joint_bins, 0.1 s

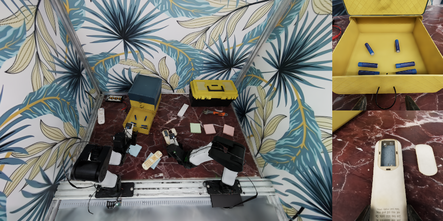R joints 61 106 35 26 34 27, 262 -15 15, 75 25 -61, 33 -95 2, 43. L joints -8 87 10 54 7 4, 332 236 66, 87 -25 -42, -27 -96 0, 46. Camera -113 76 901, 60 -6 -80, -3 -100 5

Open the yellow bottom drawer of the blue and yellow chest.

128 128 128 128 128 128 0 127 116 129 115 125 126 116
